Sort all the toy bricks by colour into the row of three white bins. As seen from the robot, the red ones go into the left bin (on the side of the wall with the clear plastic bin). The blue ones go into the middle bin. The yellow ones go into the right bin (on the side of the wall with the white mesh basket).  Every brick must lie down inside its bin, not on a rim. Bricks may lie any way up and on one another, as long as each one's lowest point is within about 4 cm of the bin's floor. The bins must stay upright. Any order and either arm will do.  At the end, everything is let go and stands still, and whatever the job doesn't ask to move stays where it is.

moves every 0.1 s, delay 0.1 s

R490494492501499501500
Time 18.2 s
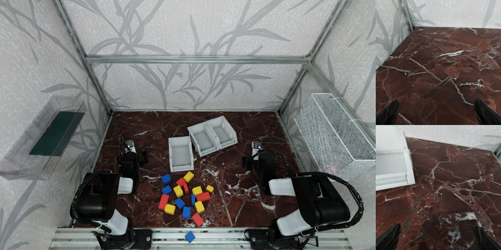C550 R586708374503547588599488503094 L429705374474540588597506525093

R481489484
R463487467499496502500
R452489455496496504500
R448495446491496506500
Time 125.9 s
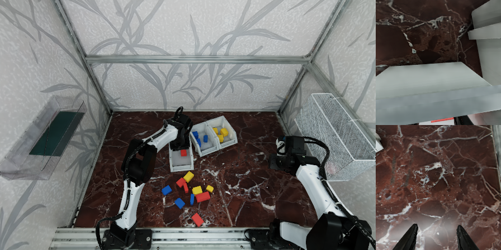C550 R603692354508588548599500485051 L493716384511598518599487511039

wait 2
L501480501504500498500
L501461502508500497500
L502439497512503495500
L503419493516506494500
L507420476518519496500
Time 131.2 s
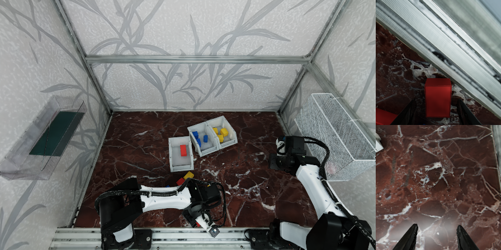C550 R603693354508588548599500485051 L513718296512598487425500433050

L499512499499501503500
L500508499
L499507499
L498507498
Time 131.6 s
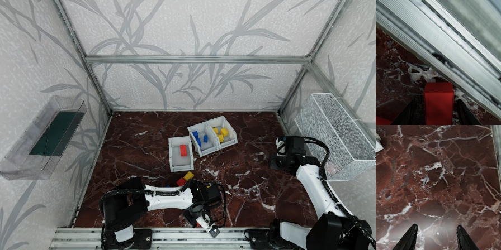C550 R603693354508588548599500485051 L513720296512598487425500434050

L498507498499501503500
L498507498
L499505499
hold
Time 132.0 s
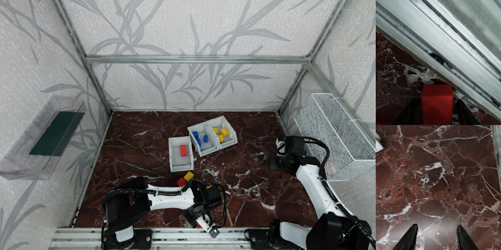C550 R603693354508588548599500485051 L513721296510599486425498434050

hold
hold
hold
L501499500501500500460
L501499500501500500460
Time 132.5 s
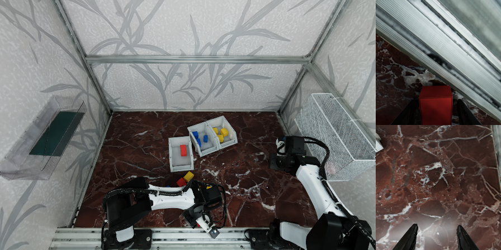C550 R603693354508588548599500485051 L513722295509599486425498434041

L501499501501500500468
L501499502501499500470
L501499502501499499470
L500499502501499500470
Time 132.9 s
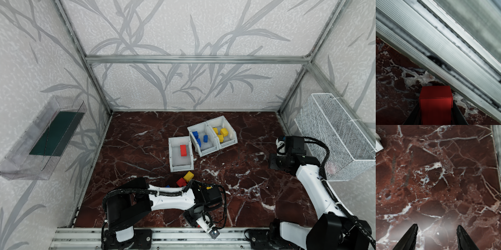C550 R603693354508588548599500485051 L513721295509599486424498435031

L501484504502497496490
L501468506503496492490
L498450519505485490490
L493439531506474490490
L486445544505461494490
L480456551503454498490
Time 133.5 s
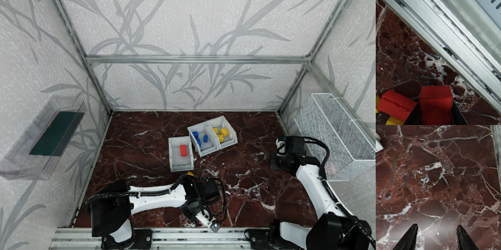C550 R603693354508588548599500485051 L513708300521597492434508425031

L476473554501449503490
L474484555499446506490
L475487556499443506490
L476489557499442505490
